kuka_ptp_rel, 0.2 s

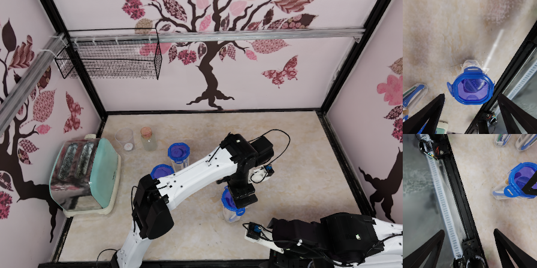R joints 85 47 52 -66 6 11, 35 -109 188, 14 47 -87, 95 -30 -1, 83. L joints -59 120 121 -87 1 12, 209 -53 176, 2 -7 -100, -95 -32 0, 91. Camera -125 51 882, 64 1 -77, -1 -100 -2

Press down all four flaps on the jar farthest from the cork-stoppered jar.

R: GRIP(82.3)
L: PTP_REL {A1 0.14, A2 0.05, A3 0.12, A4 -0.29, A5 0.19, A6 0.28}
L: GRIP(92.0)
